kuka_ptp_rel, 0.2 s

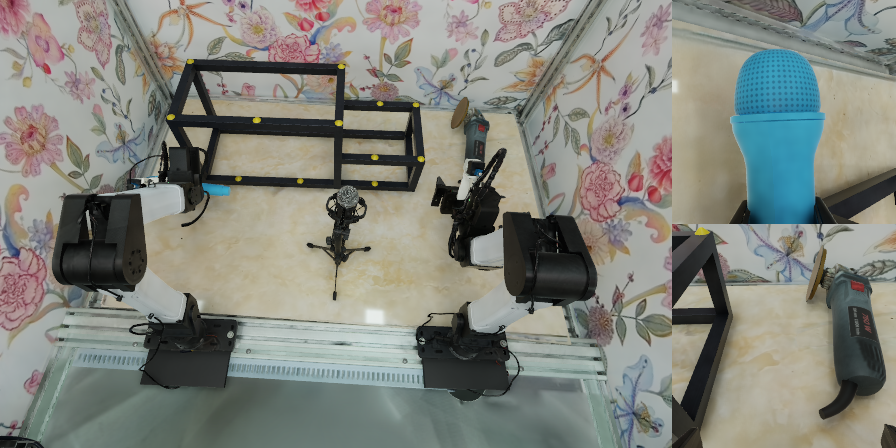R joints -3 91 17 57 -1 0, 382 -320 100, 96 -3 -29, -3 -100 0, 93. L joints 2 91 41 0 -31 -83, 362 406 71, 52 54 -66, 81 -8 58, 31. Camera -155 -19 848, 48 1 -88, 3 -100 1

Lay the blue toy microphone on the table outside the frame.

L: PTP_REL {A1 0.79, A2 2.43, A3 -0.95, A4 2.92, A5 -0.05, A6 -0.10}
L: GRIP(26.0)
